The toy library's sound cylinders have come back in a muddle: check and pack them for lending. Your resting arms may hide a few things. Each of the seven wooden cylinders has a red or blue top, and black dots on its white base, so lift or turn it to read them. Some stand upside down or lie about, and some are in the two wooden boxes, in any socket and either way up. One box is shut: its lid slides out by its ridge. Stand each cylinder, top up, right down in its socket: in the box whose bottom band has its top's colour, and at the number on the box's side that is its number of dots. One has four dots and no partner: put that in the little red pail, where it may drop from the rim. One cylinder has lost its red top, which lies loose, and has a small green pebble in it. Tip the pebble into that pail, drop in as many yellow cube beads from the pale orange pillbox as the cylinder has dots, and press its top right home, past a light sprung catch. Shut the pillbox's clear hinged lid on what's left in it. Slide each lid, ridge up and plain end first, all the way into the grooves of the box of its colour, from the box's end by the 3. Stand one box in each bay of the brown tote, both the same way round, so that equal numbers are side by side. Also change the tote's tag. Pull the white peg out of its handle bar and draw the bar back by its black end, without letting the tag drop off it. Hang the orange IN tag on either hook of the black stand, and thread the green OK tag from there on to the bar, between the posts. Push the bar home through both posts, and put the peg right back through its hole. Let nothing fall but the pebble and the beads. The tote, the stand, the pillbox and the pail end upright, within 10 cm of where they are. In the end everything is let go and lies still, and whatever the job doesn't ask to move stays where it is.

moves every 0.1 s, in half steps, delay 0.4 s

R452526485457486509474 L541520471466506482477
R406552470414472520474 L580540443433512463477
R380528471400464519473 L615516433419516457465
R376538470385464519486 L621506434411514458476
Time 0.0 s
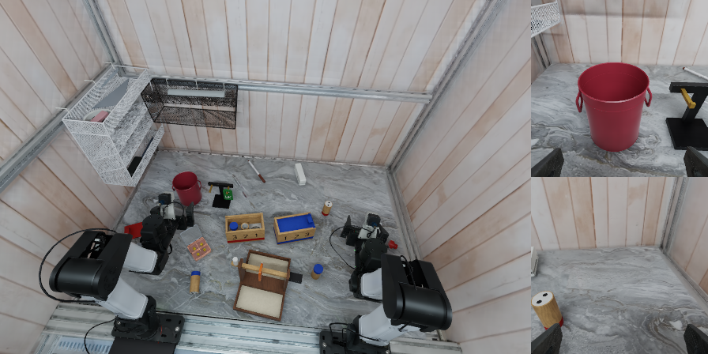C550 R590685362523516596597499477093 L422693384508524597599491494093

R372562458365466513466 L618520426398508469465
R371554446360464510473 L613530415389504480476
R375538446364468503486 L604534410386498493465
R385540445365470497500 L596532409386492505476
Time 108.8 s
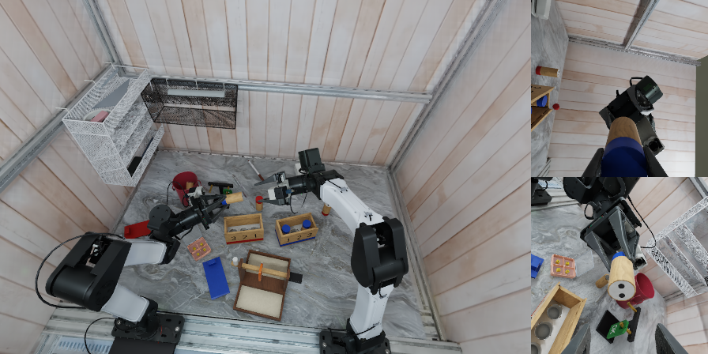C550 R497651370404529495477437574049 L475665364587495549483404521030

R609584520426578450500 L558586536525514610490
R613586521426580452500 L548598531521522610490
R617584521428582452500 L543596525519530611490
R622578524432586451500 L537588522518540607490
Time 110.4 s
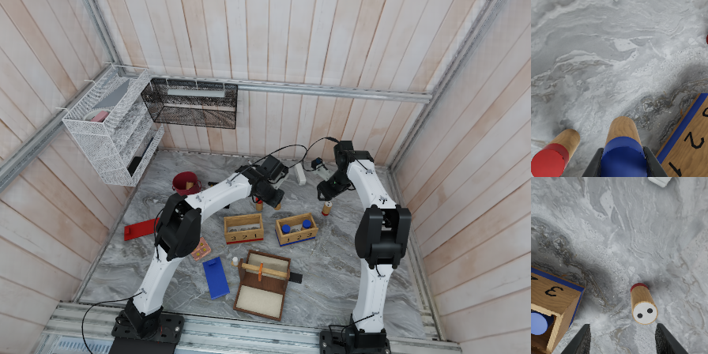C550 R562689392485598516585505553049 L512701389531591529579492440030

R516510496495506493500 L500516500
R512512497495506494500 L502506504
R510510499 L502506502
R506510499 L500506502
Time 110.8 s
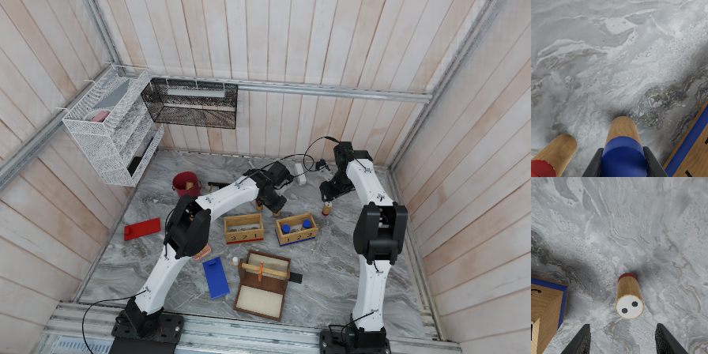C550 R564690391490599513588503547049 L509707386525594525577497437030

R504506500 L500508500
L500506500
L500506500
L500506500
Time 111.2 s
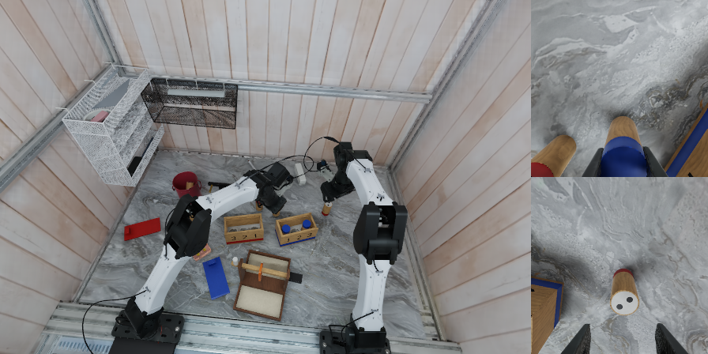C550 R566691390492599512589501545049 L510707386525593526577497436030

hold
hold
L502496502
L502496502
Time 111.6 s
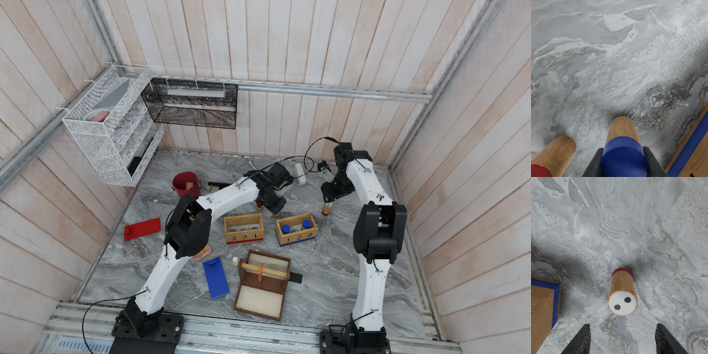C550 R566691390493599512589501545049 L509708386525594525576497436030

L502496502
hold
hold
hold
hold
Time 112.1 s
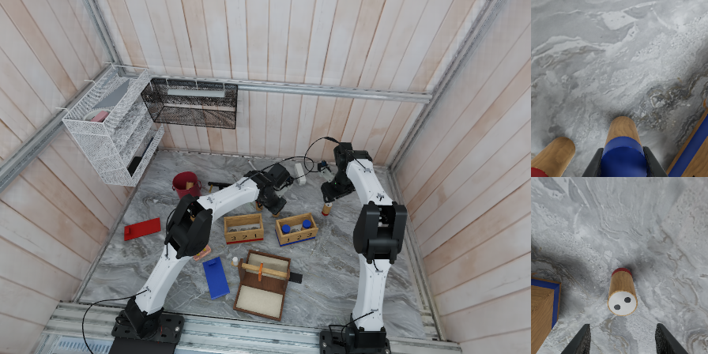C550 R566691390493599512589501545049 L510708386525594525576497435030

hold
hold
hold
hold
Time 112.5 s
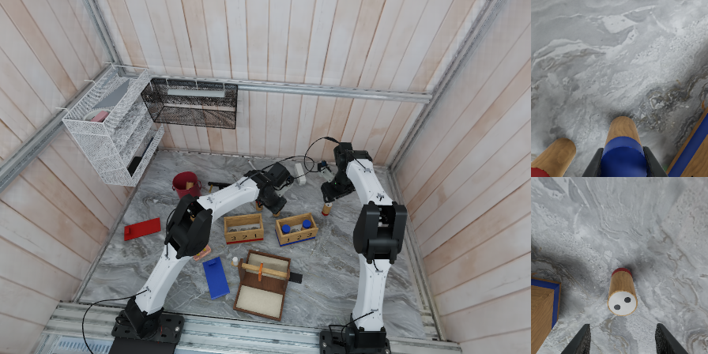C550 R566691390493599512589501545049 L510708386525594525576497435030

hold
R500514502502500500500 L500500500500500500520
R500530504 L500500500500500500520
R500546500 L500500500500500500514
R500554496
R498554500 L489474489
R499550508 L478448480498500502500
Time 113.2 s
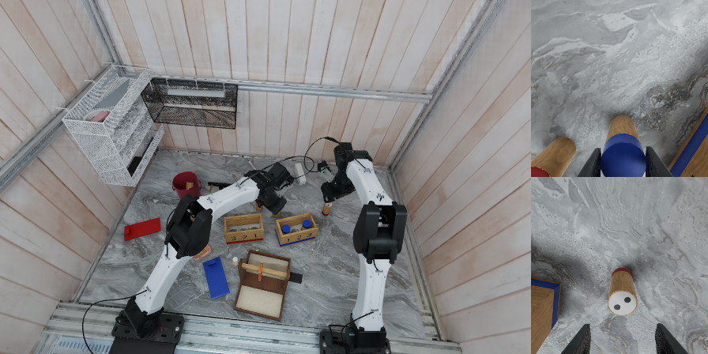C550 R566692390493599512589501545049 L510708386525594525576497435048

R499532512 L478446480
R499522508 L464422498504496498500
R498518504 L455404515509492493500
R498516498 L447398526513488490500
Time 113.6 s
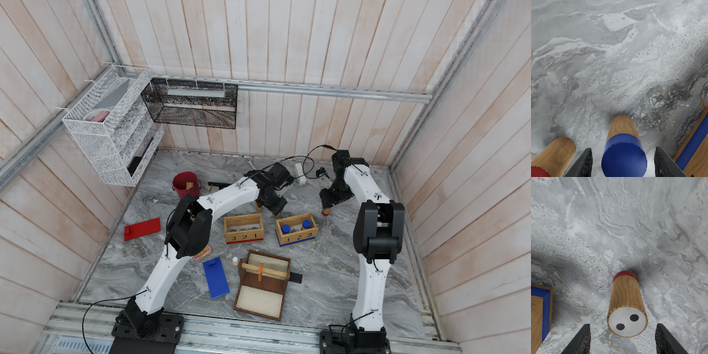C550 R566700389493599510589502545049 L509708385524594524576497435048

R498516496 L458418519511492491500
R499516494 L459454511506492495500
R499512494 L460484503500494500500
R498506498 L460498501498494502500
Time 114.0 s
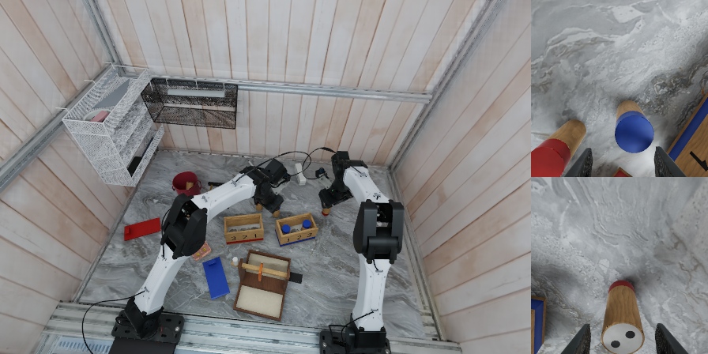C550 R566701391493599513589501545049 L504700387524594526579497438048

L462492504500494500500
L468484506502494500500
L476478503504496498500
L480474502506496497500
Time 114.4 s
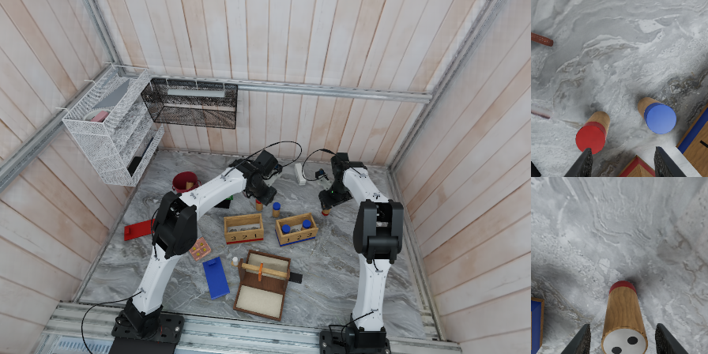C550 R566703390493599512589501545049 L498698389523594527581497442048

L478476502506496497500
L478474504506496497500
L479472506506496497500
L484470504507498495500
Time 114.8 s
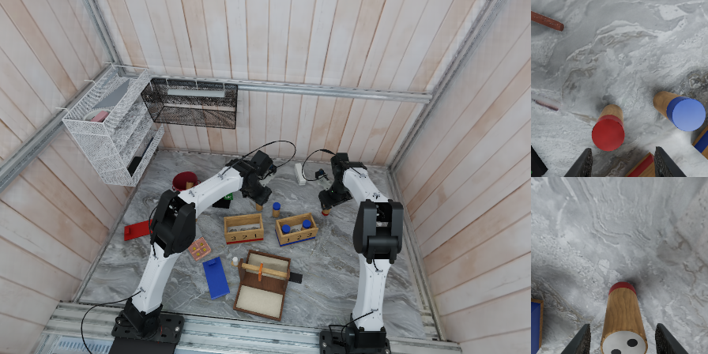C550 R566703390493599512589501545049 L494700390520594526583497444048

L490470501507498495500
L496468498507500495500
L498466500507500495500
L498466500507500495500
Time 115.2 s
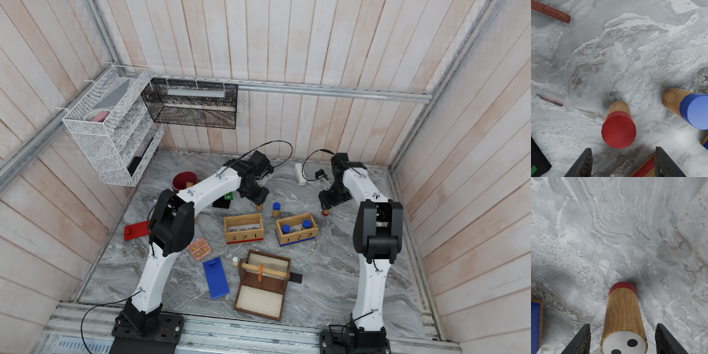C550 R566703390493599512589501545049 L491701391519595526584497446048

L498466498506500495500
L498470500506500497500
L498482500
hold
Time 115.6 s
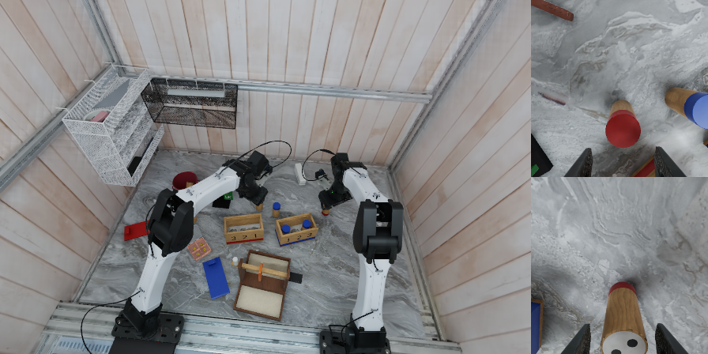C550 R566703390493599512589501545049 L491701391520595526584497446048

L498506498
L498508498
L498506500
L498506500
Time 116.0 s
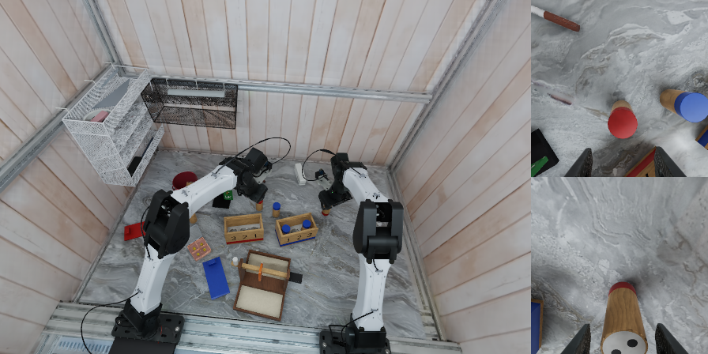C550 R566703390493599512589501545049 L491696391522593529584497446048

L498506500
L500504500
L500504500
L500504500
L500504498
L500504498
L500504500
L500504498
L500504500
L500504498
L500504498
L500504500
R502500500500500500471 L504516504
R500500500500498500471 L509530509502500498500
R500500500500498500484 L511546511500500500500
R500500500500498500492 L511556511
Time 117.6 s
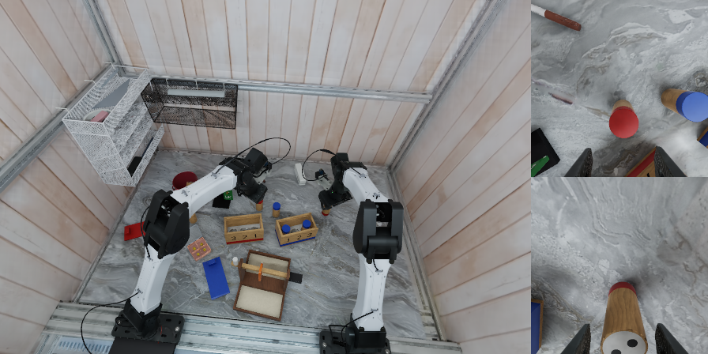C550 R566703390493599512589501545049 L491697391521593529584498446048

R500500500500500500491 L509550509
R500490500500500500491 L509540507
R498482500 L511530509
R500476502 L511526511
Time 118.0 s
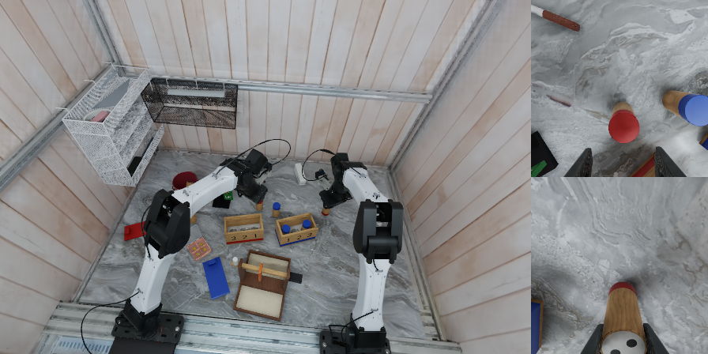C550 R566703390493599512589501545029 L491700392521593529584498446048

R500472502 L509528509
R500472500 L509528507
R500472498 L507526507
R500470498 L509526507
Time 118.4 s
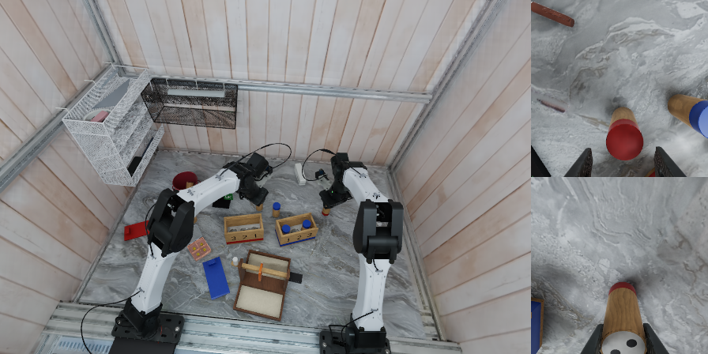C550 R566702390493599512589501545029 L492704393521593529584498446048

R500472500 L507522505
R500476500 L507520505
R500480500 L506516503
R500482502 L504516504
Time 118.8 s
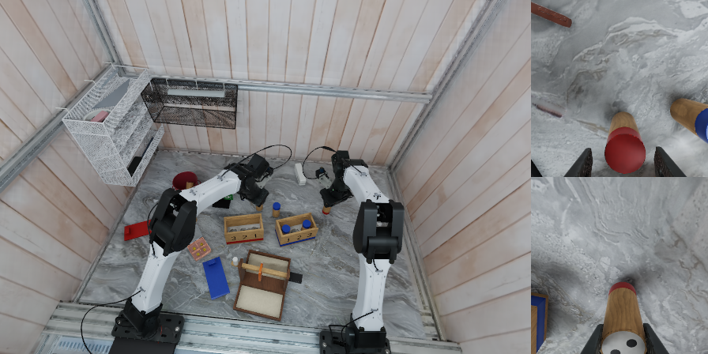C550 R566700390493599511589502545029 L492706393521594529584498446048

R500482504 L504516502
R500482504 L504516502
R500486502 L504514502
R500488500 L502510500
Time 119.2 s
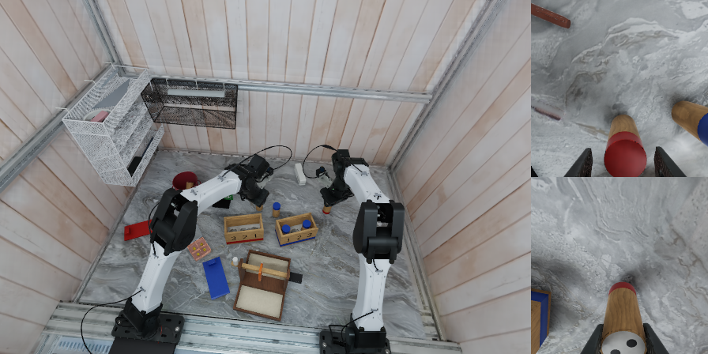C550 R566699390493599511589502545029 L493706394521593529584498446048

R500490500 L500506500
R500490502
R500490502
R500490502
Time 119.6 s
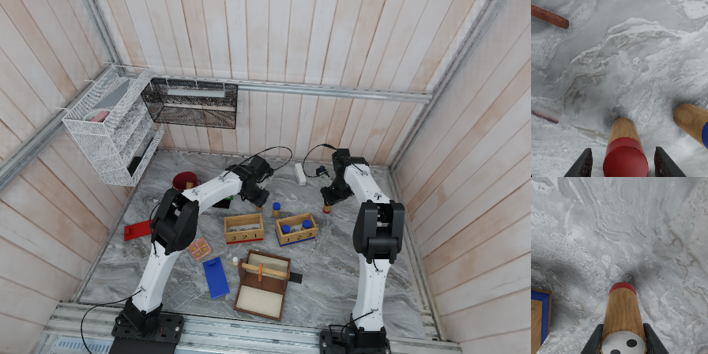C550 R566698390493599511589502545029 L493708394521594529584498446048

R500492502
R500492502
R500492502
R500492502
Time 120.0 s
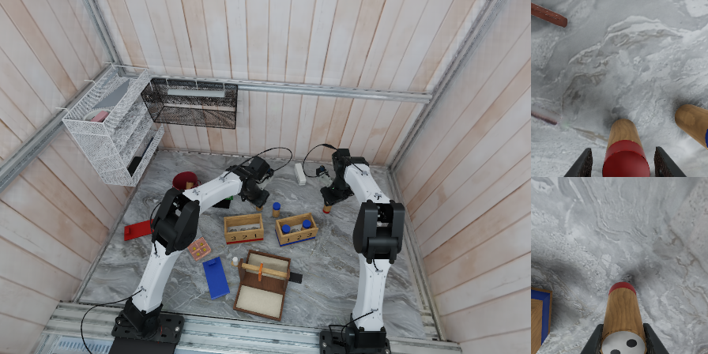C550 R566698390493599511589502545029 L493709394521593529584498446048

R500492502
R500496502
hold
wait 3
L500494500
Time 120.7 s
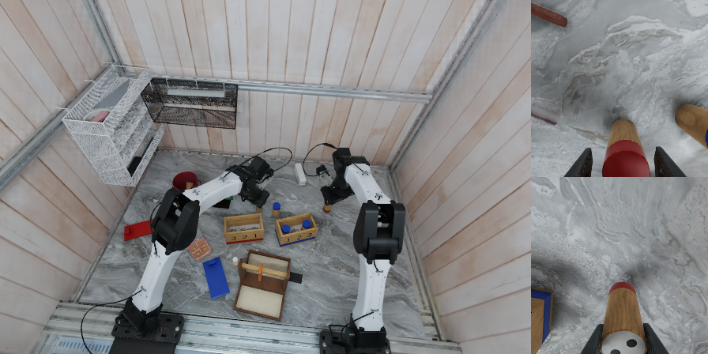C550 R566697391493599512589501545029 L493709394521594529584498446048

L500488500
L500490500500500500472
L500490500500500500472
L500488500500500500485
L500488500500500500492
L502488500500500500492
L500488500500500500492
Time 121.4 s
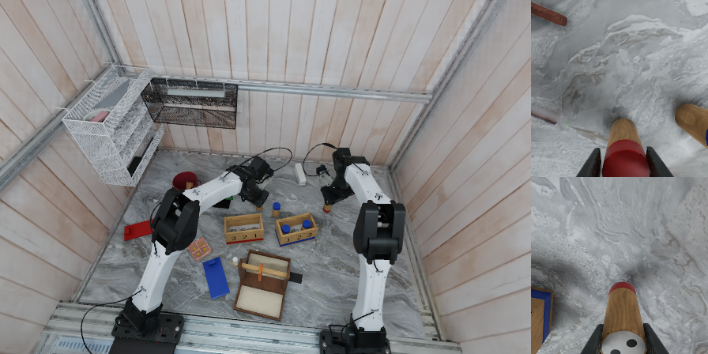C550 R566697391493599512590501545029 L493709394521594528584498446030

L502490502
L503490506
L505490506
L503494506
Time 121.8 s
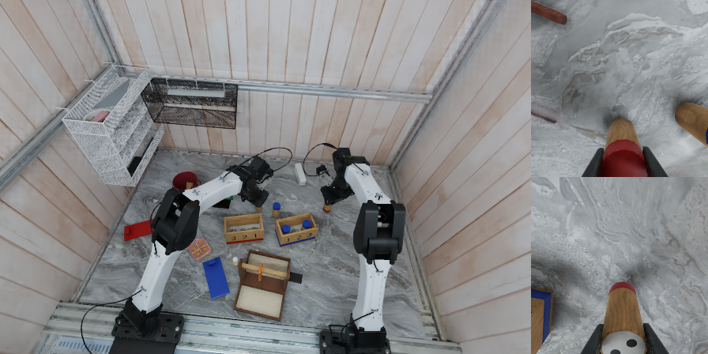C550 R566697391493599512590501545029 L492709393520594528584498446030

L502472502
L502448502
L502452502
L498470498
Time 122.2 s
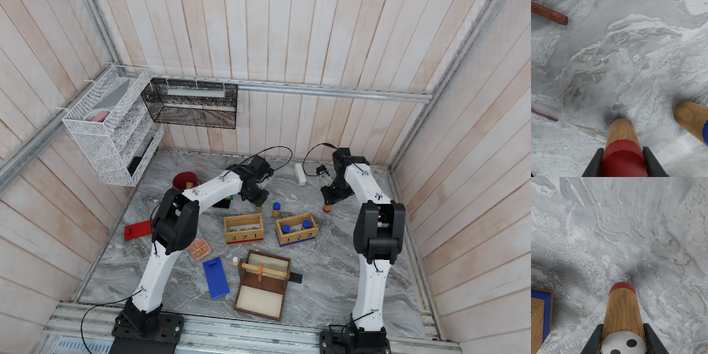C550 R566697391493599512590501545029 L493708394520594528584498446030

L494444466500524498490
L493400442504546496490
L495358418511570489490
L497334402518584482490
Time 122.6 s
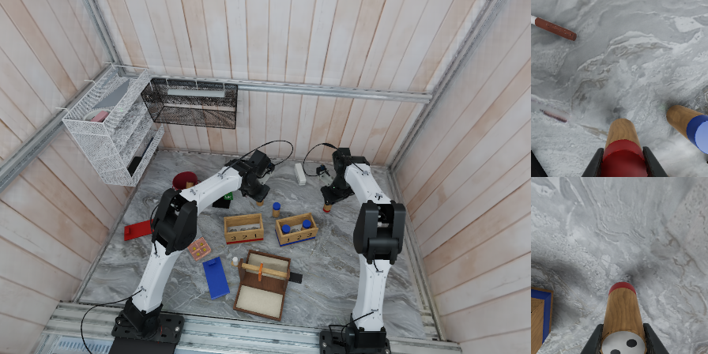C550 R566697391493599512590501545029 L494702395521593529584498446030

L494370390520594480490
L491420382518598484490
L480516381503588492490
L475580386492576497490
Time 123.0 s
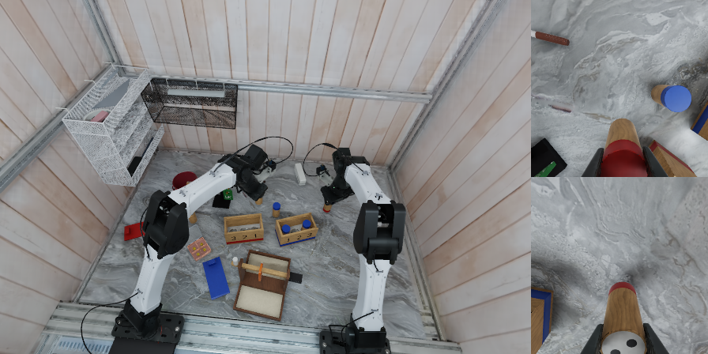C550 R566697391493599512590501545029 L493685388531591528568499427030

L485576423490552497490
L499538460495532493490
L515492492504518485490
L514486496504512485490
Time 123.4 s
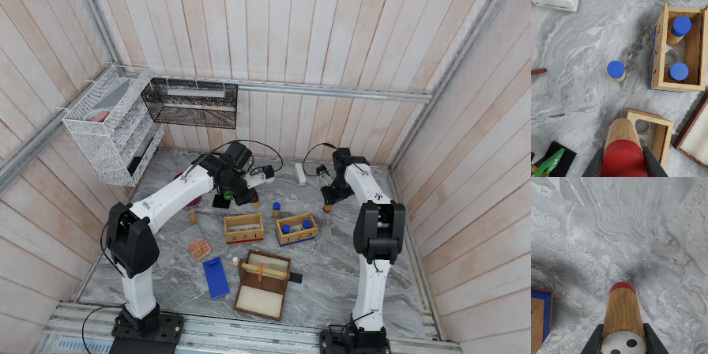C550 R566697391493599512590501545029 L489680371542589515533500406030

L509490495501508488490
L505492493499506490490
L503494492499504492490
L501494492
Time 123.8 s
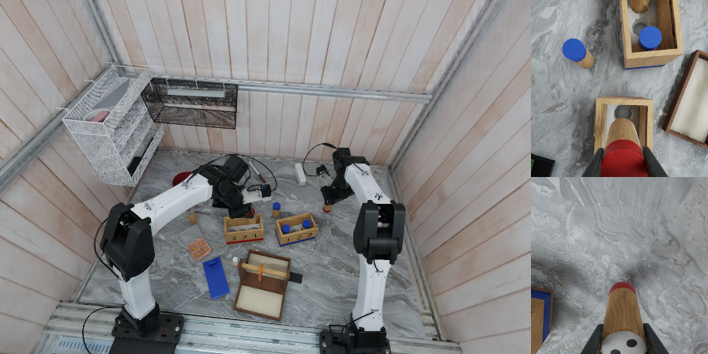C550 R566697391493599512590501545029 L488686367543590508523498403030

L501494494
L502496498
hold
hold
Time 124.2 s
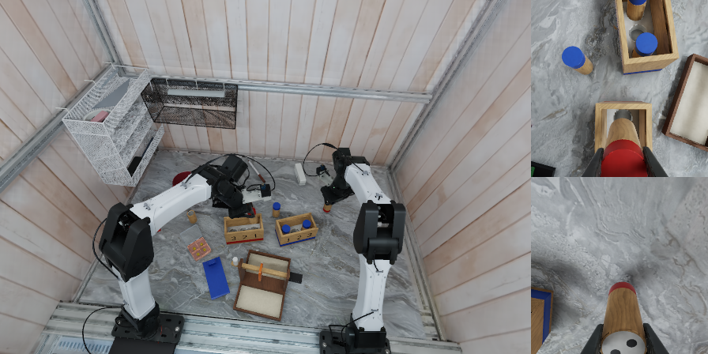C550 R566697391493599512590501545029 L489685366547588507520497402030

hold
hold
L502514504502504502490
L505526507504508500490
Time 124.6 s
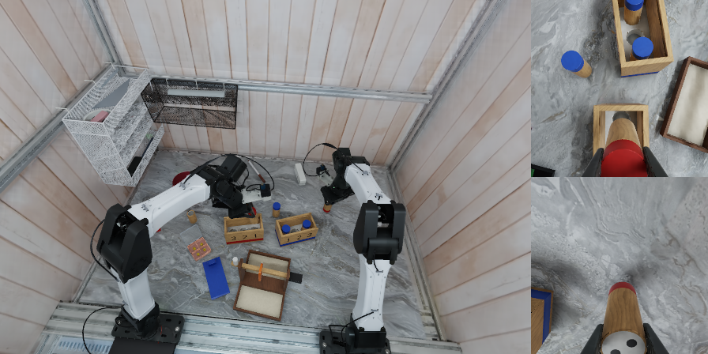C550 R566697391493599512590501545029 L489685366548588507519497402030

L505546507506518501490
L505562506506526501490
L504576504502528504490
L504592504499530506490
L504586502499532506490
L504576502500534504490
L504550500500526502490
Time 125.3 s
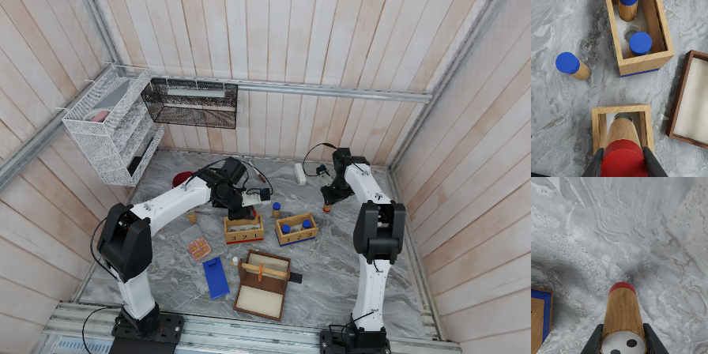C550 R566697391493599512590501545029 L490690367549587506510501401030

L504534500500516502490
L504524498498508502490
L502522498496504502490
L502522496494504503490
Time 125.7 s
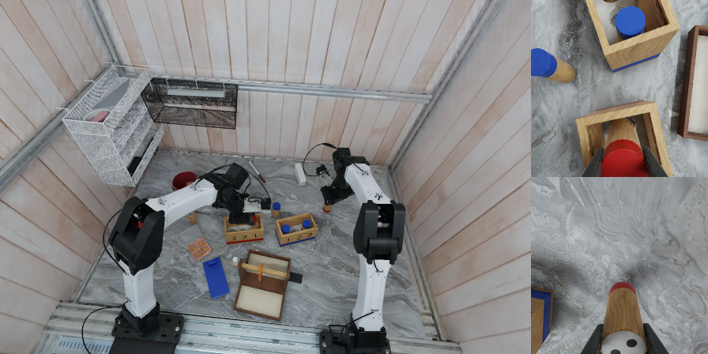C550 R566697391493599512590501545029 L490699367547588500496502400030

L502524496494502503490
L502520496494502503490
L502514498
L502506498
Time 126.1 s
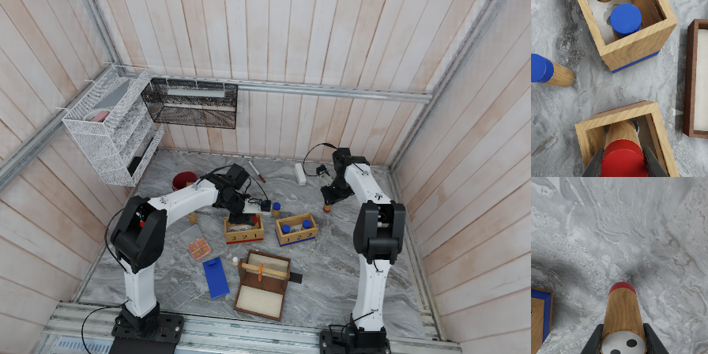C550 R566697391493599512590501545029 L491699368547588500493504400030

hold
hold
hold
L500500500
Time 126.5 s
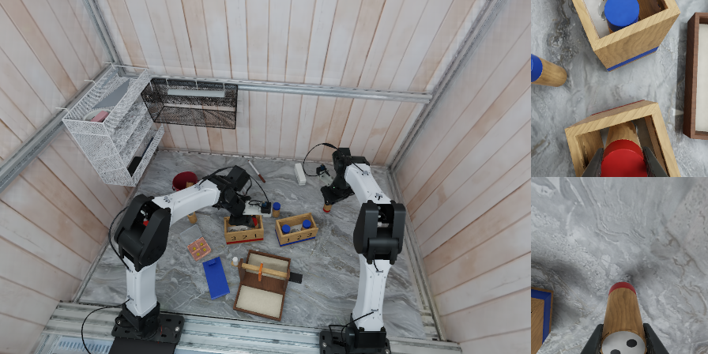C550 R566697391493599512590501545029 L491703367546589498492501400030

L500504500
L500510500
L500514500
L500514500
L498512500
L494510499492458499490
L490510499486418498490
L484504502484392498490
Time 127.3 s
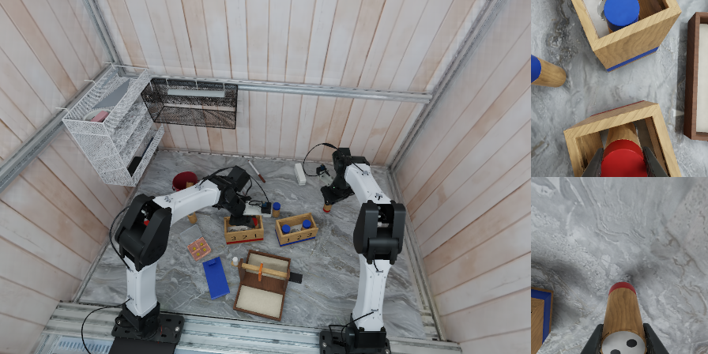C550 R566697391493599512590501545029 L491703367547588498492502400030

L483502508484382500490
L487502508496460502490
L489500507508538503490
L495498509513562509490
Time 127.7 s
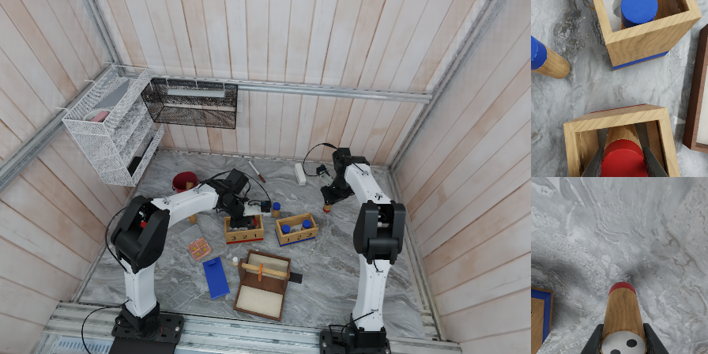C550 R566697391493599512590501545029 L489704367548587506517497402030

L501504508510558515490
L500504500508538513490
L498502498505522509490
L494502499505510506490
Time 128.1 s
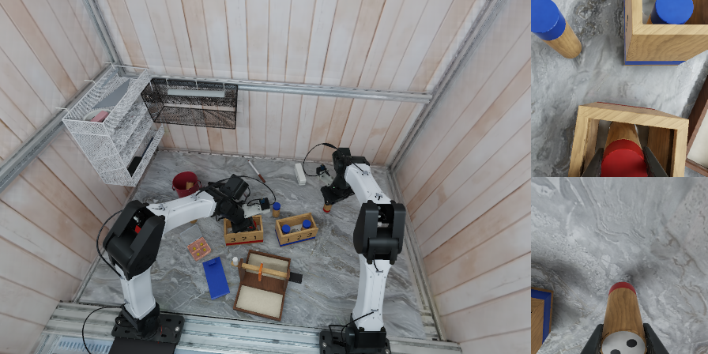C550 R566697391493599512590501545029 L489705366547588506522495403030

L494502499502506504490
L494502499
L496502500
L496502500
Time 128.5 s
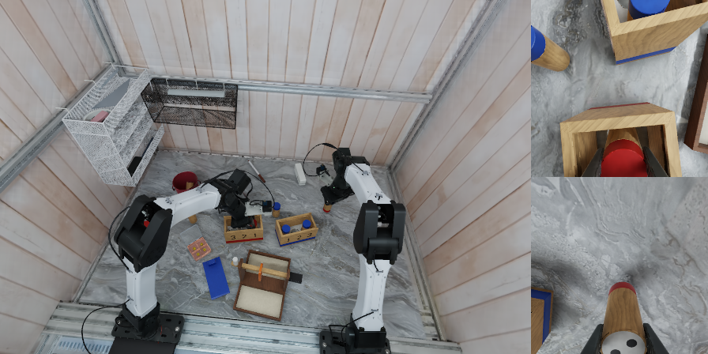C550 R566697391493599512590501545029 L490705367544590501507498400030

L496502500
L496502500
hold
L496502502
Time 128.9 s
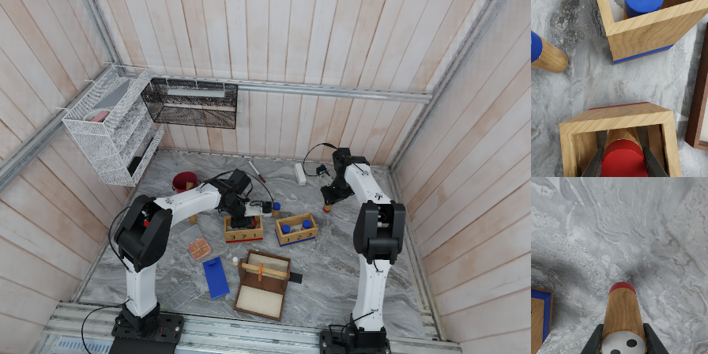C550 R566697391493599512590501545029 L490705367544590501505499400030

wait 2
L502506504499482506490
L507512505497466510490
L509516505498468514490
L511518505496476517490
L507512505497486512490
L504508504497490506490
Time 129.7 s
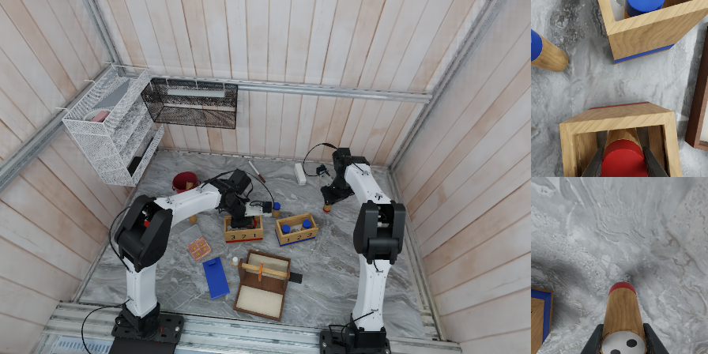C550 R566697391493599512590501545029 L489706367541591503510498401030

L502506502498494502514
L502506502500494500507
L502506502500496500506
L502506502500496500505
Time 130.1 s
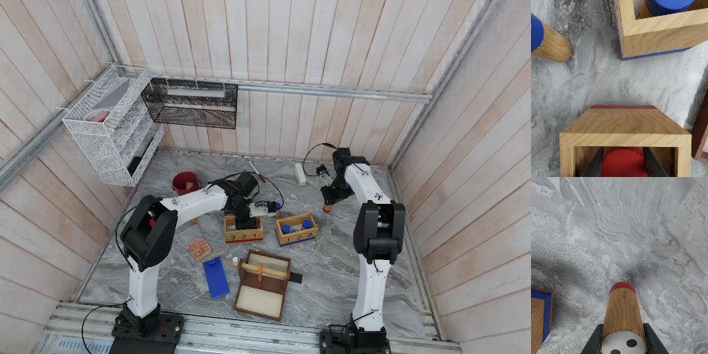C550 R566697391493599512590501545029 L490707367534594505518498402030

L502506502500496500505
L502506502500496500505
L502506502500496500505
L498486496498498502505
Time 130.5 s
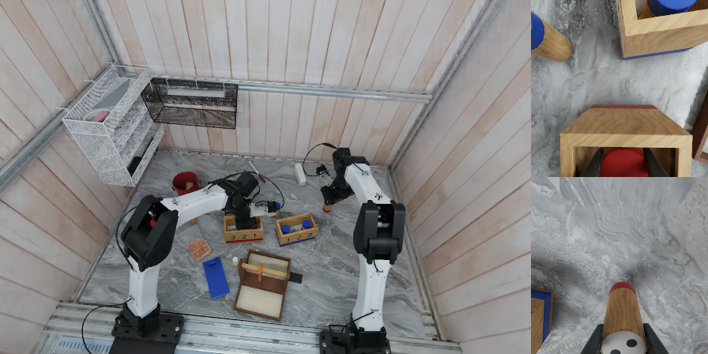C550 R566697391493599512590501545029 L490707367534594505519498402030

L493468491494498505505
L497446494498500502505
L502430500502500498500
L502444500
